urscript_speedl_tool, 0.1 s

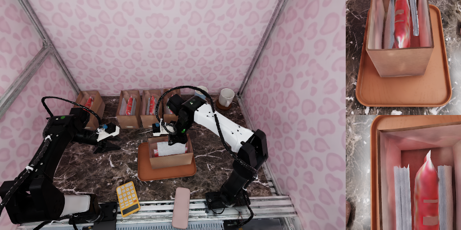R -3 674 359, -40 90 -18, -13 14 98, 6. L -231 648 340, 78 62 9, 11 0 -99, 39. Camera 881, 1 79 61, 100 -1 0

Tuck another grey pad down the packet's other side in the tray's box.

speedl(in_tool([-0.065, 0.001, 0.115, 0.05, -0.03, 0.01]), a=5) # right
rq_move(250) # right
speedl(in_tool([0.000, 0.000, 0.000, 0.00, 0.00, 0.00]), a=5) # left
rq_move(146) # left
